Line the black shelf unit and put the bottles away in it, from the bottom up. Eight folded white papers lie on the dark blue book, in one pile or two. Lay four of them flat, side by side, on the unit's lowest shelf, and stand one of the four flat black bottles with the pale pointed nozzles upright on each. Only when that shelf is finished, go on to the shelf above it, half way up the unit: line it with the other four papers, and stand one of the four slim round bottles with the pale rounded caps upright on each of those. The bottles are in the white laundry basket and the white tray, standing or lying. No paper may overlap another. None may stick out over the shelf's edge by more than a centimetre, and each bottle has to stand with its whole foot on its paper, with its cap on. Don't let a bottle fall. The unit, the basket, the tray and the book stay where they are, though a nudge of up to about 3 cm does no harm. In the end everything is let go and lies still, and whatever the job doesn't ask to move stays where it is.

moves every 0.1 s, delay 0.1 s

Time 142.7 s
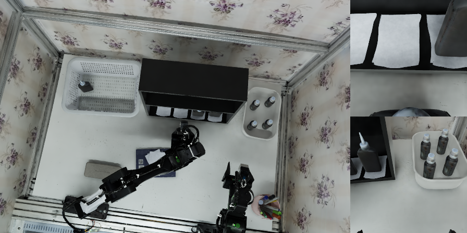C577 R559824271517542589598500481070 L504858313505562578600499495053

L495488505505496501500
L496487505505496501500
L497488505505496500500
L497491504504497500500
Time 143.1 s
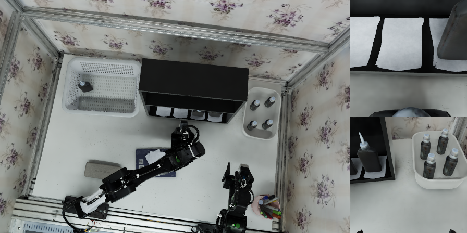C577 R559824271517542589598500481070 L503856314503560580600500497053

L498496502
hold
hold
hold
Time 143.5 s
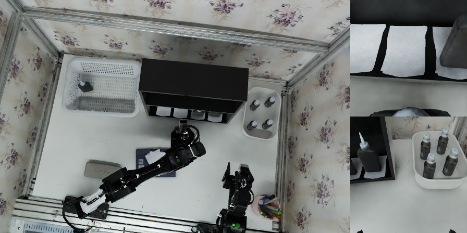C577 R559824271517542589598500481070 L502855315500558582600501499053

hold
L501506499500501499500
L502511499500501498500
L501514499
L499518497
L498514498498501501500
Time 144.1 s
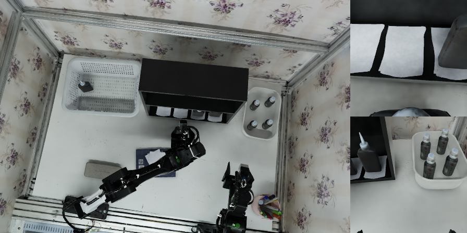C577 R559824271517542589598500481070 L503856315501557582600499499053

L499510498
L500507499
L500507498
L500507498
L500507498
L500507499498501501534
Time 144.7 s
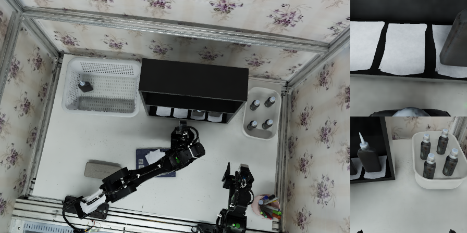C577 R559824271517542589598500481070 L502857314501557582600499499053

L500507499498501501534
L500507498498501501519
L500507498
L500507498
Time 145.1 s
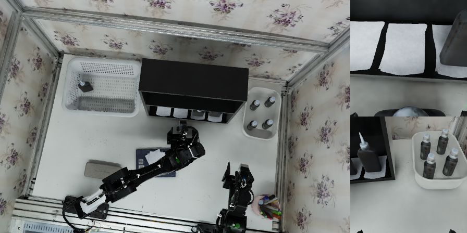C577 R559824271517542589598500481070 L502857314501557582600499499086

L500507498
L503502501504500498500
L505495504511499495500
L504492504517499494500
L501490504521498495500
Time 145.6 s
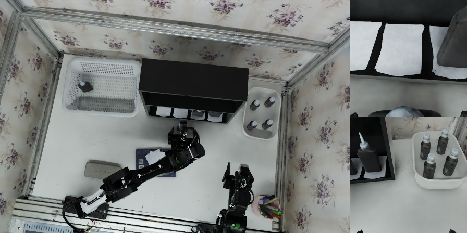C577 R559824271517542589598500481070 L504858315503554584600496499086

L500487504523497496500
L499483505524497496500
L498486504522497498500
L495492502518497502500
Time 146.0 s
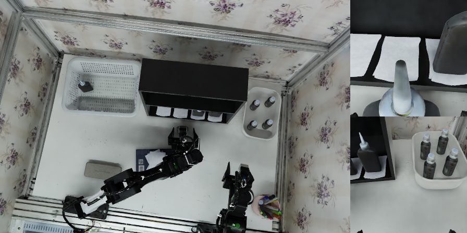C577 R559824271517542589598500481070 L504858314505537593600494497086

L495494502514497502500
L495495501513498503500
L494496501514498504500
L495497501513498503500
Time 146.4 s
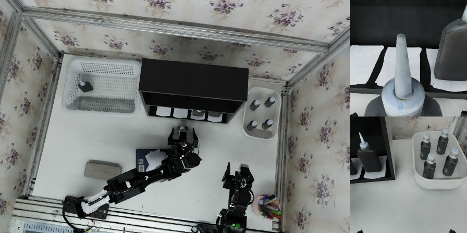C577 R559824271517542589598500481070 L504858315503525597600497497086

L496496500512498502500
L496492500509499500500
L497490500506499500500
L497491500504499500500
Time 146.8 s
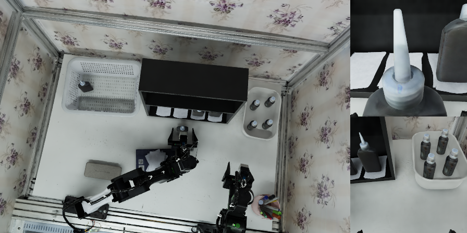C577 R559824271517542589598500481070 L503859315502516599600500498086

L497495500
L497497500
L497499499
L497501499
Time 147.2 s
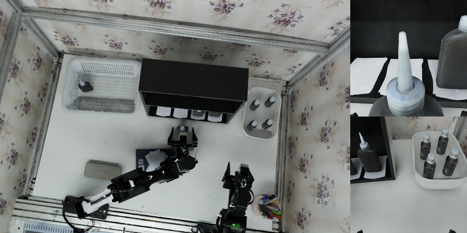C577 R559824271517542589598500481070 L503857315502513599600500498086

hold
hold
hold
hold
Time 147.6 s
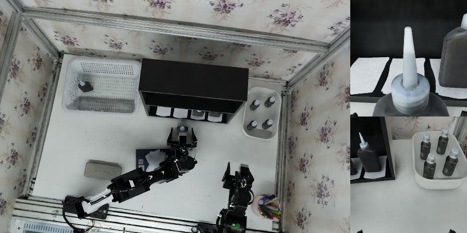C577 R559824271517542589598500481070 L502857315501513599600501499086

L501499500500500499495
L500499500500500499495
L500499500500500499491
L500499500500500499491
L500499500500500499491
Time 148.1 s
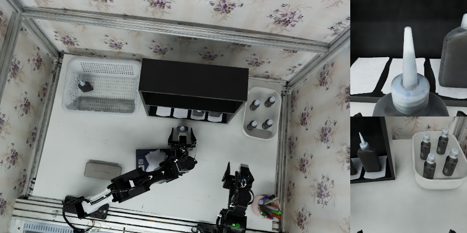C577 R559824271517542589598500481070 L502857315501513599600501499077

L500499500500500500491
L500499500500500500491
L500499500500500500491
L500499500500500500491
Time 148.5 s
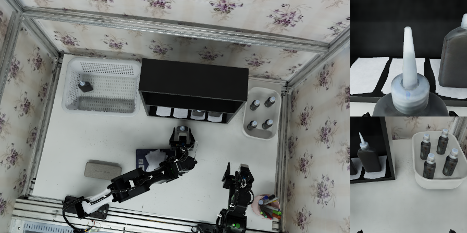C577 R559824271517542589598500481070 L502857315501513599600501499063

L501499500500500500491
L501499500500500500491
L500499500500500500491
L500499500500500500491
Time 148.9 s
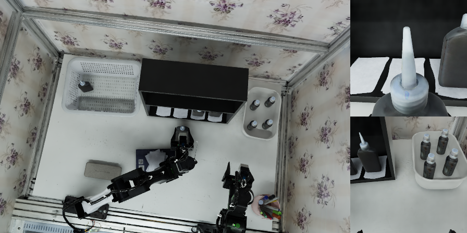C577 R559824271517542589598500481070 L502857315501513599600501498053

L500499500500500500495
L500499500500500500495
L500487500499500500495
L500476500499500500506
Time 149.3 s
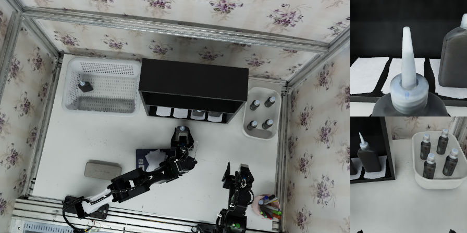C577 R559824271517542589598500481070 L502857315501513599600501498053

L496469500500503499500
L491462500502506495500
L490465501502508494500
L493468504503507493500
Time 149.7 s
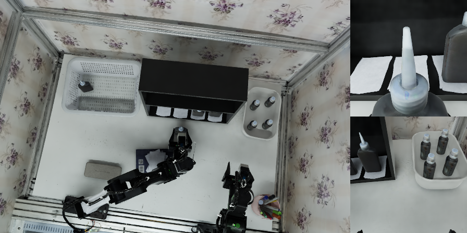C577 R559824271517542589598500481070 L500856313504516599600505495053

L495471509503506493500
L498473509503504494500
L501474510504503493500
L505472511504502492500
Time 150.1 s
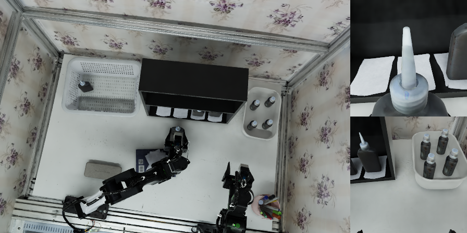C577 R559824271517542589598500481070 L497855313508518598599506490053

L505473513504501492500
L504474515504500492500
L505474514504500492500
L506474511504500492500
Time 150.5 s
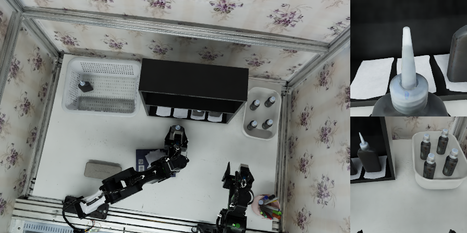C577 R559824271517542589598500481070 L497855315509518598599506490053

L506475508504501493500
L506476507504501493500
L506477507504501493500
L505477507504500493500
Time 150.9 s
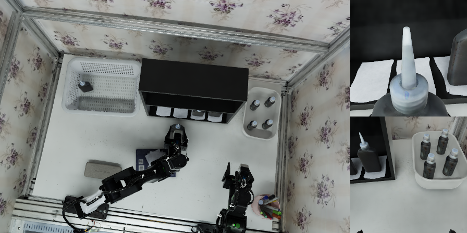C577 R559824271517542589598500481070 L497855316510517598599505489053

L505477507504500493500
L503481505503500494500
L502486502502500496500
L501491501
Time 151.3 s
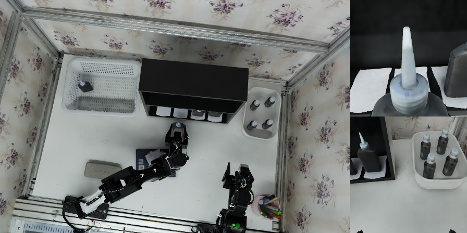C577 R559824271517542589598500481070 L498851317510514598599501489053

L501493500
L501496500
hold
hold
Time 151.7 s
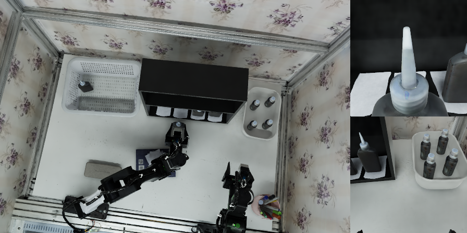C577 R559824271517542589598500481070 L498849317511513599599500489053

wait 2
L501502506
L502502512499501502500
L503505521499501503500
L502511528498501505500
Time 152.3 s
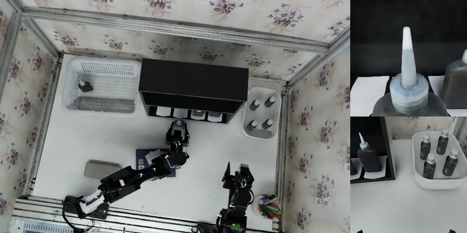C577 R559824271517542589598500481070 L499846320511512599599498489053

L502517530498500506500
L503525529497500507500
L503533520496501508500
L503537515495502509500
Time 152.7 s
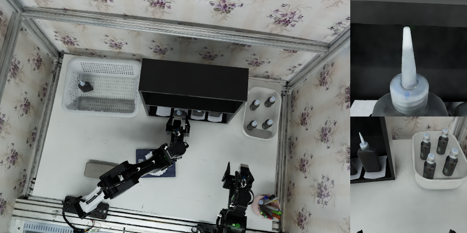C577 R559824271517542589598500481070 L499841330509509599599494491053

L503535513496502508500
L503531513496501507500
L502530512497501506500
L501530510497500506500
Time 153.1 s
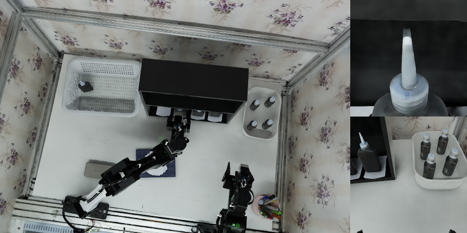C577 R559824271517542589598500481070 L500842334510509599599496491053

L502534508496501506500
L502536507496501506500
L502538506496501506500
L501537505496501506500
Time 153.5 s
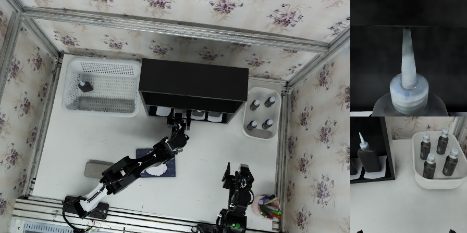C577 R559824271517542589598500481070 L500842337510509599599496491053

L500535503496501506500
L500531502496500505500
L500529501497500505500
L500529501497500505500
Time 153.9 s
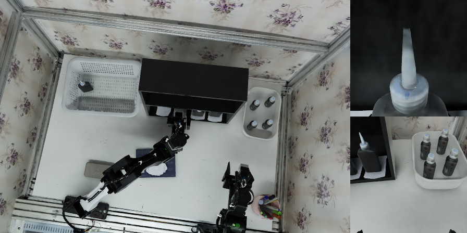C577 R559824271517542589598500481070 L500844338510510599599497491053

L500531500497500505500
L499527500497500505500
L499516500498500503500
L499504500
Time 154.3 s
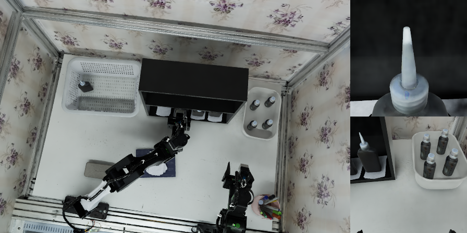C577 R559824271517542589598500481070 L500851338509513599600501490053

L500498500
L500498500
L500498500
L499498500
L500498500
L500498500
L500498500
L499498500
L500498500
L500498500
L500500500501500499500
L500501500
L500502500
L500504500
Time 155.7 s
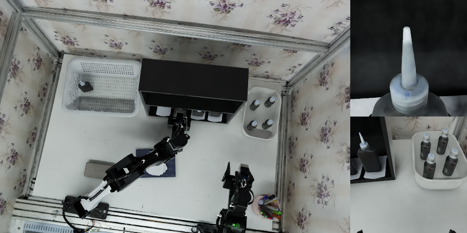C577 R559824271517542589598500481070 L500852338510513599599501490053

L500504500
L500504500
L499505500500500500529
L499505500500500500529
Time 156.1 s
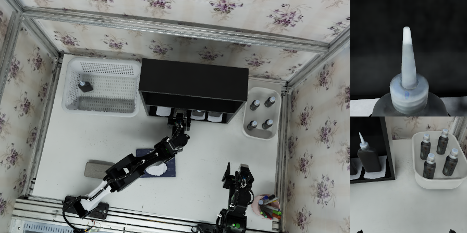C577 R559824271517542589598500481070 L500851338510512599599500490059

L499507500499500501517
L499510499498500503500
L499511499498500503500
L499511499498500503500
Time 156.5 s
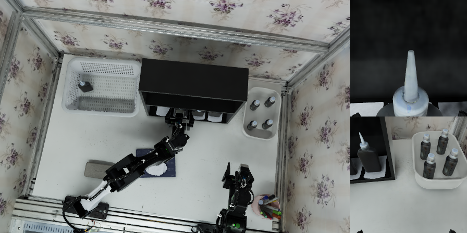C577 R559824271517542589598500481070 L500850338510511599599498490082

L499510499498500503500
L499510499498500503500
L500504490
L501499481499501501500
L500492474500500499500
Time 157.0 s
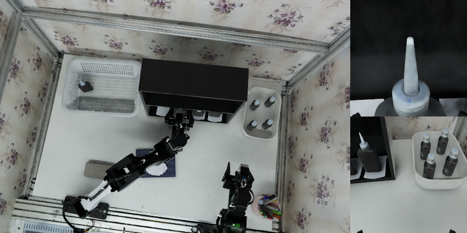C577 R559824271517542589598500481070 L500852338510512599600500490082

L499480470502500497500
L496469463501500496500
L490462460499500496500
L488463467499499496500
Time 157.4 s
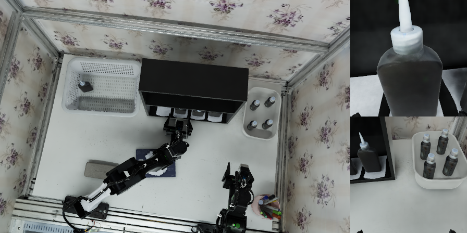C577 R559824271517542589598500481070 L498857328510517598599506488082

L478467479497498496500
L467473489495497497500
L456476495493496499500
L467477499495497497500
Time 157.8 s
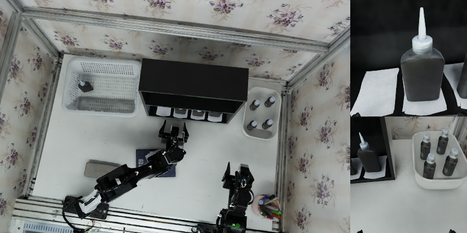C577 R559824271517542589598500481070 L492851321510521597599507489082

L469476499495498497500
L467480495494500498500
L460481493493500499500
L457477495494500498500
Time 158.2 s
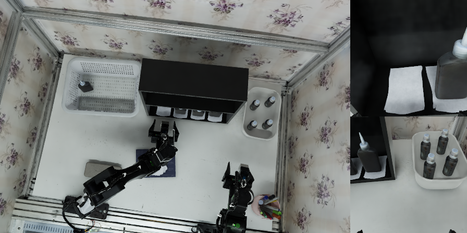C577 R559824271517542589598500481070 L480847320506528596599508491082

L458476496494500497500
L460481496494500498500
L459484497493500498500
L458487498493500498500
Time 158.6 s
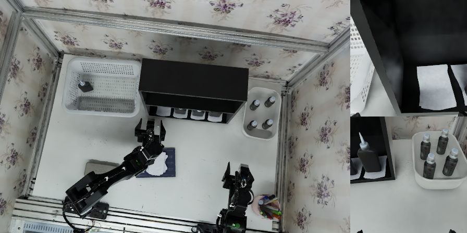C577 R559824271517542589598500481070 L466841320504533594599507493082

L459488498493500498500
L460489501493499498500
L461491503493499498500
L461493504493499498500
